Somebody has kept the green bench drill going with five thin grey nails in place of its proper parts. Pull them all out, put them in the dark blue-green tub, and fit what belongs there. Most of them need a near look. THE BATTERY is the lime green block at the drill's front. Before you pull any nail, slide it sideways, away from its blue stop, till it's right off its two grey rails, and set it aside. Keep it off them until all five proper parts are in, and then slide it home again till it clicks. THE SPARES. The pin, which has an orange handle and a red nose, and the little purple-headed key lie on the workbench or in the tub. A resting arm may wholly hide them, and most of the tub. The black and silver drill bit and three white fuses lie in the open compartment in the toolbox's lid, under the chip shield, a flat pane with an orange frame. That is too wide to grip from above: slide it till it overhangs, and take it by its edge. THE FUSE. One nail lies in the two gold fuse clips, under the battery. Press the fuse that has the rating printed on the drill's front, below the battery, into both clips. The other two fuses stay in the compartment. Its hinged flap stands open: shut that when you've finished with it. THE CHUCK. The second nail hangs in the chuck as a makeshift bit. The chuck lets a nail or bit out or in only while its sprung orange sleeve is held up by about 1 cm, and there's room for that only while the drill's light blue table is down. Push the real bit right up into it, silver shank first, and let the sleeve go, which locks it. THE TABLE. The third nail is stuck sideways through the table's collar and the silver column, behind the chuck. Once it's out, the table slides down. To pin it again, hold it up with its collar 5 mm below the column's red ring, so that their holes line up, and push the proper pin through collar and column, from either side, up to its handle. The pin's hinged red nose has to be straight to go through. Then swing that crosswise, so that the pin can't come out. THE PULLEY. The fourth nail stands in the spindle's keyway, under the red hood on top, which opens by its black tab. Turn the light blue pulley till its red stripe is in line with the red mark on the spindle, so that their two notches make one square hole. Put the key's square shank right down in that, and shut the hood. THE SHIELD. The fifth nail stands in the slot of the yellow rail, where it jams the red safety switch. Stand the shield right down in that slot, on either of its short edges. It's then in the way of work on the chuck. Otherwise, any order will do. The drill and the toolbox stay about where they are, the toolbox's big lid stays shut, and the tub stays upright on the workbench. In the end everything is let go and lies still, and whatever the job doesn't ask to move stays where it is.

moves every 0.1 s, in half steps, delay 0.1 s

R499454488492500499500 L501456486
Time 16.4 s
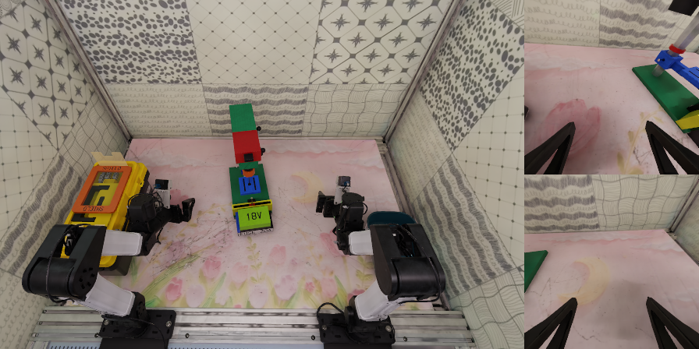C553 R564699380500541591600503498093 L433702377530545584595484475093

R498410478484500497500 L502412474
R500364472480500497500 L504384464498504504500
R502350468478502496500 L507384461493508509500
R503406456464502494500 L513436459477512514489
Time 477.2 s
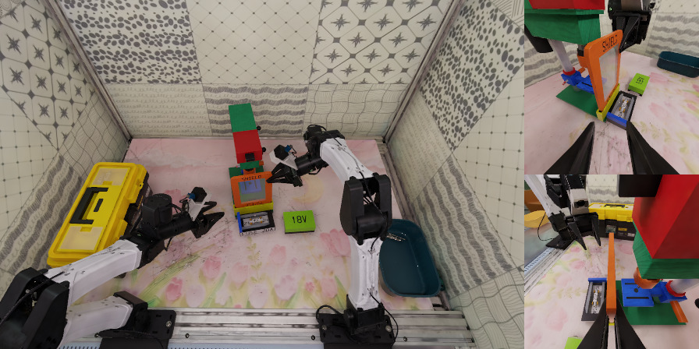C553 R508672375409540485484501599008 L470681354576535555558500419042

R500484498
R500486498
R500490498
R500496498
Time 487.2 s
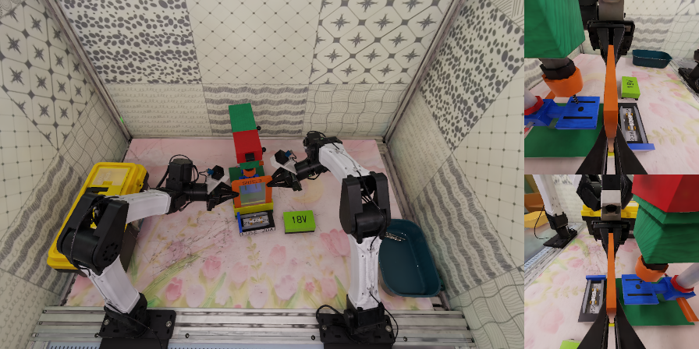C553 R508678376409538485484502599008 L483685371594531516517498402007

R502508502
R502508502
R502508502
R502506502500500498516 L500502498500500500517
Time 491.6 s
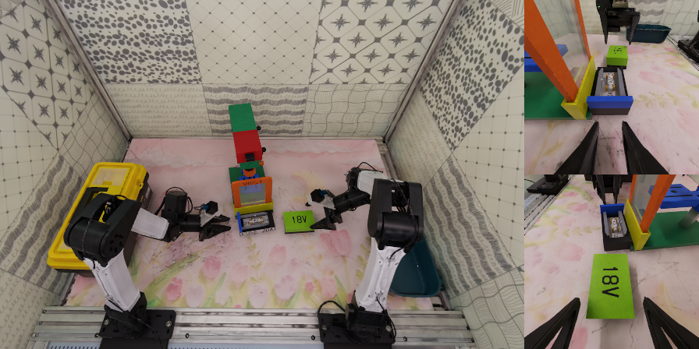C553 R544706361420560496495499600085 L474710355591538515517500401031

R498492496
R498492496
R498492496
R498492496
R498492496
R500492496
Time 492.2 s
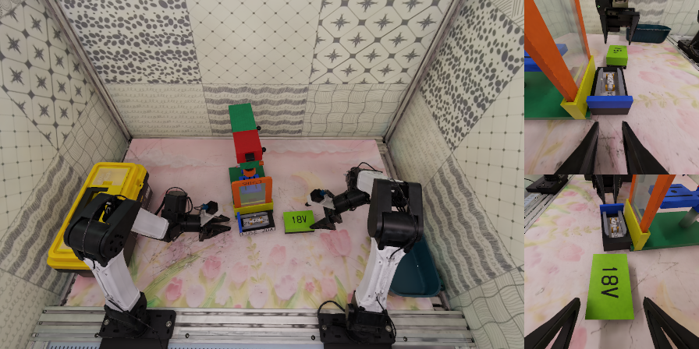C553 R544706361420560496494499600085 L474710355591538515517500401031

R500492498
R500494498
R500496498
hold
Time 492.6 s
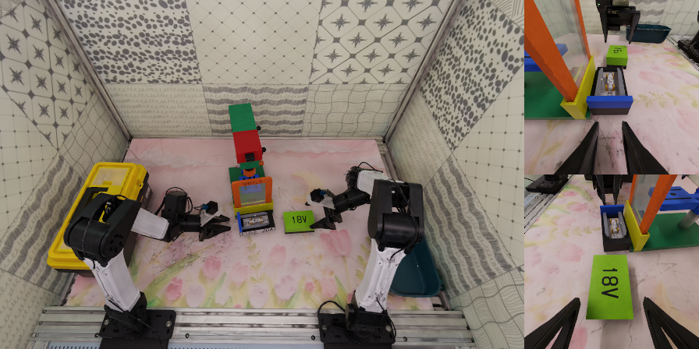C553 R544705361421561496494498600085 L474710355591538515517500401031

hold
hold
hold
hold
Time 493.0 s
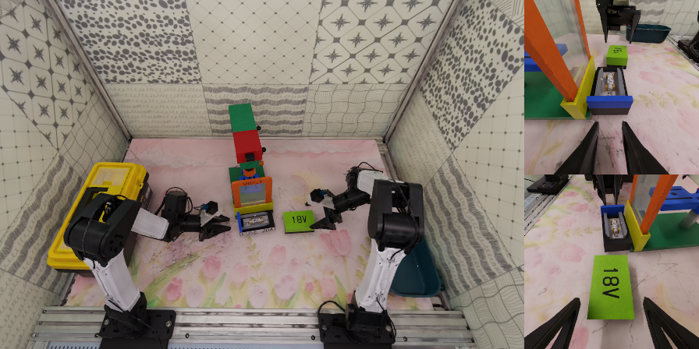C553 R544705361421561496494499600085 L474710355591538515517500401031

R494520498 L506502502
R488538497 L512502501
R488542499 L512502503
R486542507 L514502505
R489542513 L515502507
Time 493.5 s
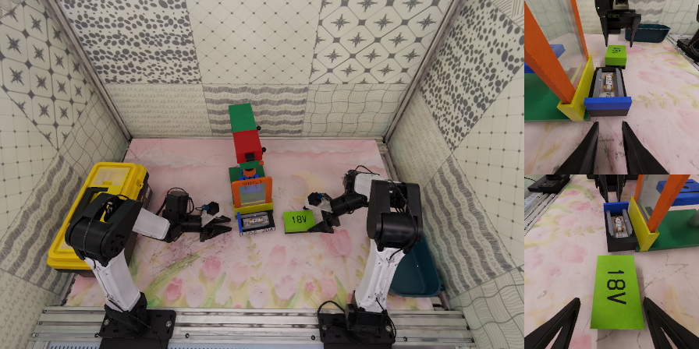C553 R542708359421561495494500600085 L476710355591538515516500401031

R489544509 L515502509
R488544507 L513500509
R492536507 L515498511
R497528508 L519498513
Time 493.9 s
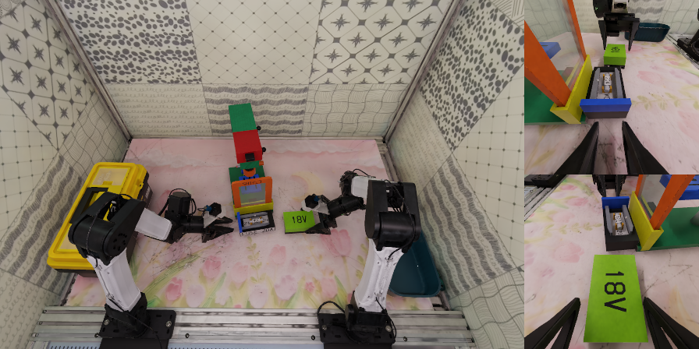C553 R540711359421562496494499600085 L477711355591539514516500401031

R499524508 L517498513
R500522506 L519498515
R500522504 L519496517
R498522504 L517494517
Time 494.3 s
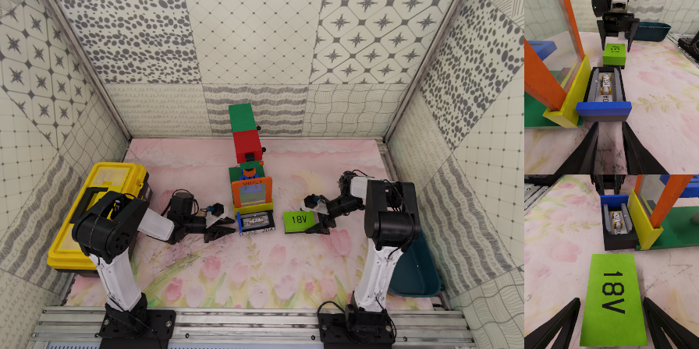C553 R540712360421562496494498600085 L479712355591539514515499401031

R500518504 L513494515
R500508504 L507492516
R500500502500500502460 L507494514
R500498502500500500460 L507494512
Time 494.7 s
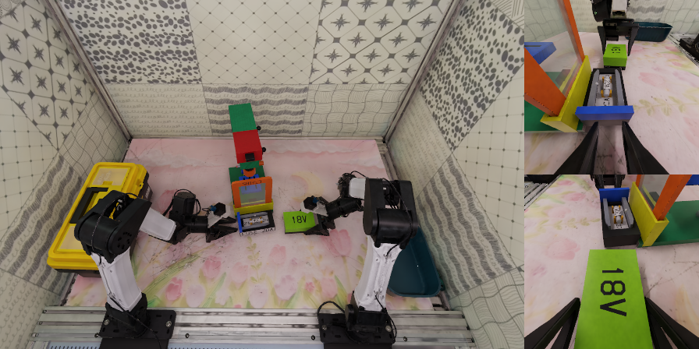C553 R540715360421561496494499600065 L480712355591539514516500401031

R498496502500500500460 L507494512
R498498502500500500460 L507494510
R500498502500500500460 L504496506
hold
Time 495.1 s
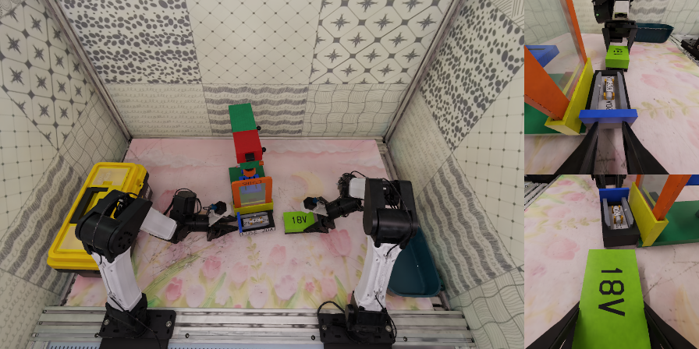C553 R540714360421561496494499600066 L481711356591538515516500401031

hold
hold
hold
R500470502
R500444500
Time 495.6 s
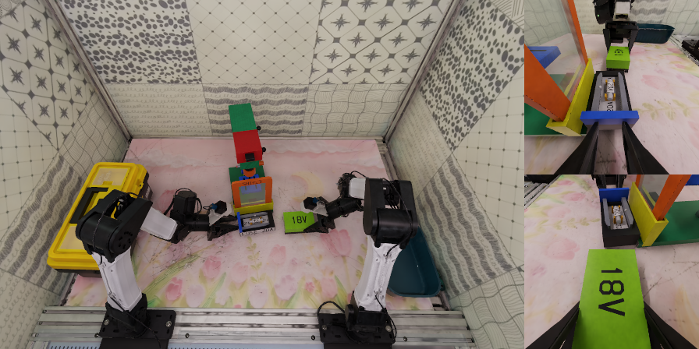C553 R540714360421561496494499600066 L481711357591538516517500401031

R494426502500496500490
R490412503502494500490
R471418510504484500490
R457434511502478500490
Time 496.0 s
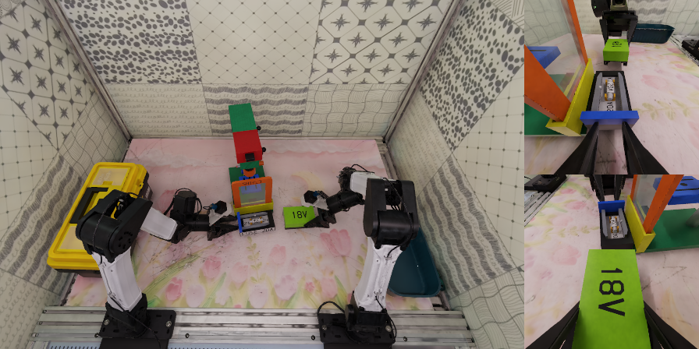C553 R539706363421561494492500600066 L481711357591538516517500401031

R462456505502480498490
R468482498496482498490
R476502494492484497490
R478506500494484496490
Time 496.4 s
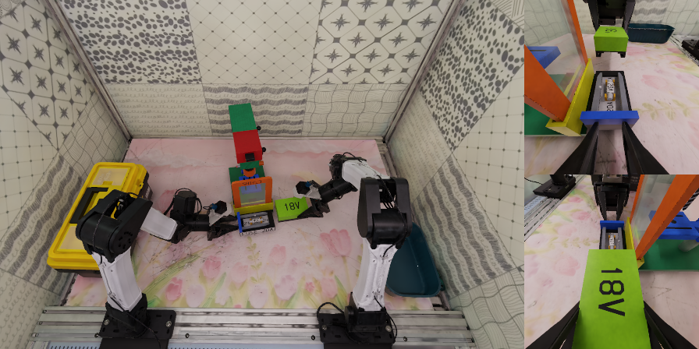C553 R532700366422561487482498598066 L481711357591538516517500401031

R480506501498486496490
R482504497500488496490
R488506497500492496490
R490508499500492498490
